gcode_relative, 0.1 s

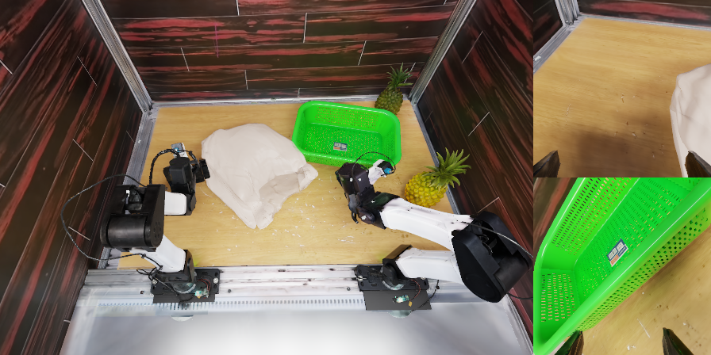R 307 -213 111, 85 -13 -50, -48 -54 -69, 54. L 380 333 75, 87 20 -45, 23 -97 1, 90. Camera -179 42 884, 52 2 -85, -1 -100 -3

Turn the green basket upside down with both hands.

T1 G91 G1 X0.4 Y2.8 Z-3.2 A4.9 B-2.9 C-3.3 S53.3
